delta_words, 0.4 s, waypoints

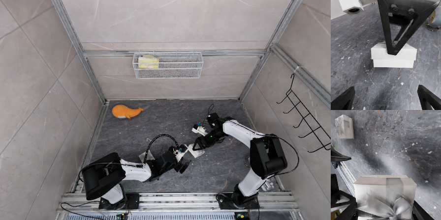R 188 797 380, -58 79 -18, 66 59 46, 72. L 103 797 332, 71 46 53, 60 0 -80, 91. Camera 901, 0 76 64, 100 0 0

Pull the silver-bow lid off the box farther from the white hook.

R right 0 close 3 L right 17 up 7 away 8 tipaway 2 cw 1 tipright 1 close 1
